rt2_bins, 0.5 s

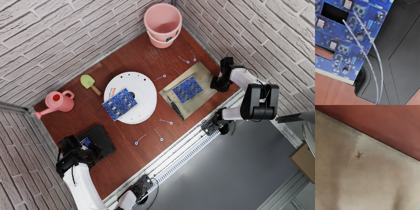R 158 -439 16, 0 1 -100, -88 -47 0, 36. L 275 323 122, 2 1 -100, 39 -92 -1, 16. Camera 145 41 918, 17 -14 -98, -63 -78 0

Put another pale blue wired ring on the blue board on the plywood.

0 128 128 128 128 128 128 157 143 114 131 130 124 200 223
